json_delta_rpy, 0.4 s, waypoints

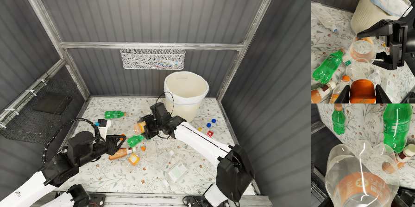R 312 31 207, 28 72 -64, -69 -32 -65, 59. L 225 113 256, 67 -61 -42, -38 -77 51, 29. Camera -62 -59 809, 68 2 -74, 2 -100 -1

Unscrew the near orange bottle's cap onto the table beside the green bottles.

{"right": {"position": {"x": -0.1, "y": 0.0, "z": 0.0}, "rotation": {"roll": 0.1, "pitch": 0.3, "yaw": 0.7}, "grip": 0.21}, "left": {"position": {"x": -3.4, "y": 3.5, "z": 3.1}, "rotation": {"roll": -0.1, "pitch": 0.6, "yaw": 0.3}, "grip": 0.00}}
